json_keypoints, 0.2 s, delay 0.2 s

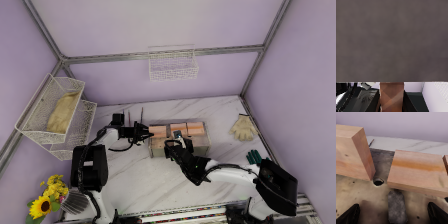R 332 -1 153, 88 19 -44, 21 -98 1, 91. L 383 118 187, -3 -100 -7, 100 -3 -2, 21. Camera -50 55 882, 63 -4 -78, -8 -100 -2
{"right": {"points": [226.6, -22.9, 206.0, 320.0, 53.9, 152.3, 343.6, -55.0, 153.2]}, "left": {"points": [386.7, 237.7, 195.0, 403.3, 117.4, 186.6, 362.7, 118.6, 187.5]}}

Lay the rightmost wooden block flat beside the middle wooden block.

{"right": {"points": [205.1, -37.3, 263.1, 294.2, 43.4, 207.8, 323.2, -64.3, 209.9]}, "left": {"points": [386.7, 237.7, 195.0, 393.0, 117.7, 186.8, 373.0, 118.3, 187.3]}}
